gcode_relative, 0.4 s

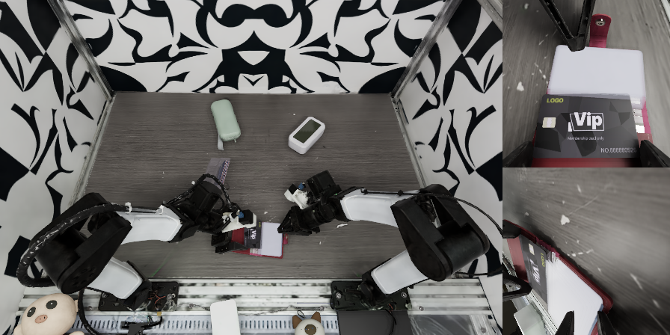R 179 -87 21, -12 69 -71, 9 -71 -70, 18. L 168 33 27, -1 -75 -66, -100 1 1, 84. Camera -93 18 839, 51 -1 -86, 0 -100 1

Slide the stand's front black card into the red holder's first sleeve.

T1 G91 G1 X0.0 Y0.0 Z0.0 A0.0 B0.0 C0.0 S18.0
T2 G91 G1 X-0.2 Y-0.5 Z0.4 A0.0 B0.0 C0.2 S80.5
